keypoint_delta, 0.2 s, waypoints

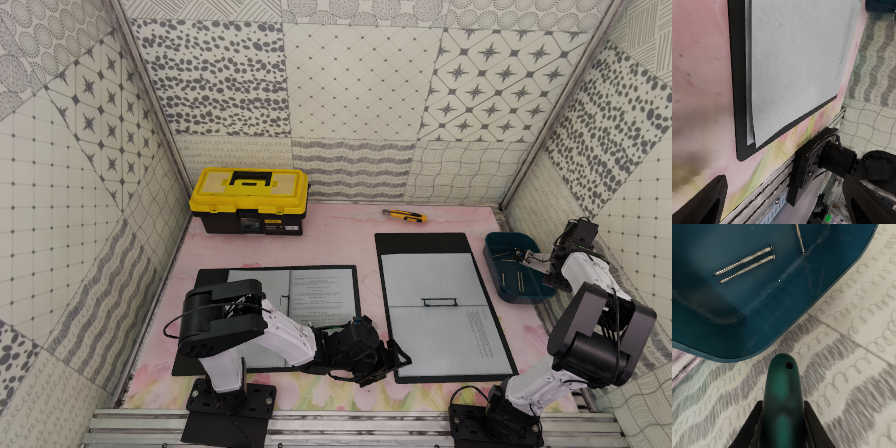R 630 754 504, 52 79 34, 40 -57 72, 26. L 164 838 286, 80 59 6, 59 -80 11, 85. Camera 902, 2 75 67, 100 -3 0

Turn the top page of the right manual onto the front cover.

R500500500510485519490515481 L506489501504483500508497501
